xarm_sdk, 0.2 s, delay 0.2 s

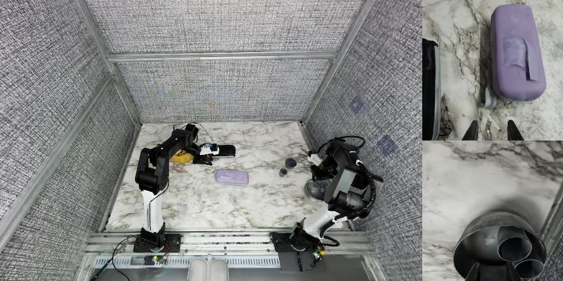R 260 -456 86, 0 -3 -100, 14 -99 3, 23. L 363 70 98, -11 -68 -72, -99 13 3, 26. Camera -144 50 885, 64 2 -77, 0 -100 -2
right.set_servo_cartesian([260.4, -455.7, 85.7, 178.1, 0.5, 7.9])
right.set_gripper_position(212)
left.set_servo_cartesian([363.5, 70.3, 98.3, 177.8, -43.6, -96.1])
left.set_gripper_position(239)

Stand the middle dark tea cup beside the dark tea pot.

right.set_servo_cartesian([258.1, -459.5, 92.8, 177.0, -0.3, 9.9])
right.set_gripper_position(210)
left.set_servo_cartesian([363.5, 70.3, 98.3, 178.0, -43.6, -96.2])
left.set_gripper_position(242)
